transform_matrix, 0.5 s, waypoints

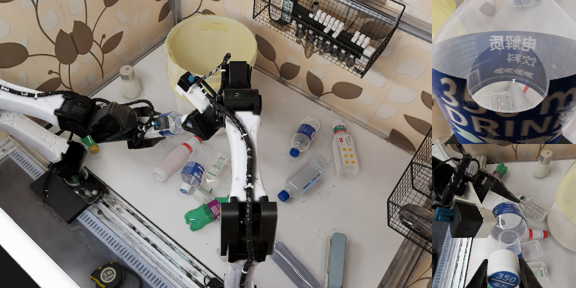R 223 27 301, -13 73 -68, 99 6 -13, 29. L 212 138 202, 81 -19 -55, -54 -62 -57, 59. Camera -203 -398 1065, 45 36 -82, 63 -77 0
right matrix: 0.052 0.990 -0.130 0.223 0.685 0.060 0.726 0.027 0.727 -0.127 -0.675 0.301; gripper: 0.029
left matrix: 0.234 -0.536 0.811 0.212 -0.757 -0.624 -0.194 0.138 0.610 -0.568 -0.552 0.202; gripper: 0.059

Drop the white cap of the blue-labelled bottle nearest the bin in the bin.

right matrix: 0.098 0.991 0.090 0.265 0.601 -0.131 0.788 0.036 0.793 -0.023 -0.609 0.343; gripper: 0.000
left matrix: 0.562 -0.092 0.822 0.241 -0.330 -0.936 0.121 0.253 0.758 -0.339 -0.557 0.197; gripper: 0.019
